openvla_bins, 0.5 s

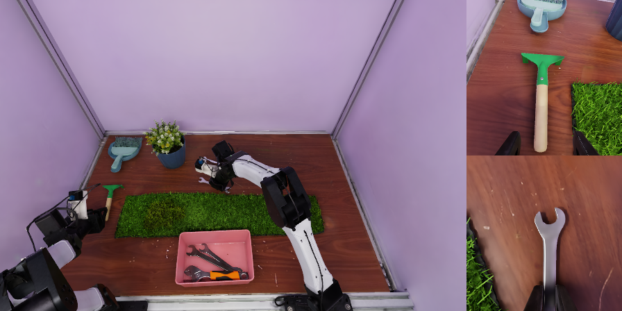R -77 118 1004, -40 43 81, 39 -72 58, 11. L -478 197 850, 0 -29 96, 99 -11 -3, 46. Camera 859, 1 -64 -76

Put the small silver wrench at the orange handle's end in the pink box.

130 97 69 127 129 128 0 128 128 128 128 128 128 127
